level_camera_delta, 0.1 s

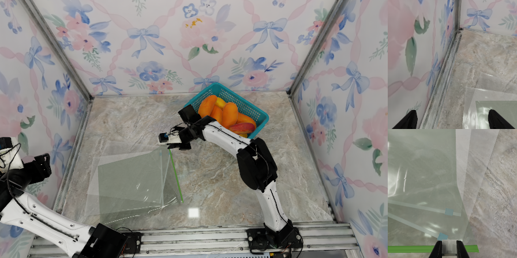R -112 822 453, -71 71 -4, -27 -22 94, 14. L -504 599 279, -24 53 81, 96 -1 28, 75. Camera 918, -1 84 55, 100 1 0

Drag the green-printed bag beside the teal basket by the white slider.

R516456498499503507486 L500500500500500500499
